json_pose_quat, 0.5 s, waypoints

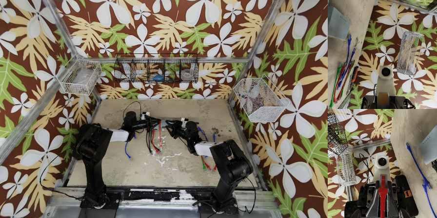R 392 -40 172, 61 77 -16, -25 -1 -97, 42. L 422 15 159, 33 -94 -12, 29 -2 96, 11. Camera -97 -48 886, 65 4 -76, 4 -100 -2
{"right": {"position": [0.392, -0.040, 0.172], "rotation": [0.629, -0.692, 0.320, -0.152], "gripper": 0.042}, "left": {"position": [0.422, 0.015, 0.159], "rotation": [0.663, 0.714, 0.224, 0.024], "gripper": 0.011}}

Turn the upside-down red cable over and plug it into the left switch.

{"left": {"position": [0.420, 0.010, 0.165], "rotation": [0.675, 0.705, 0.216, 0.023], "gripper": 0.000}}
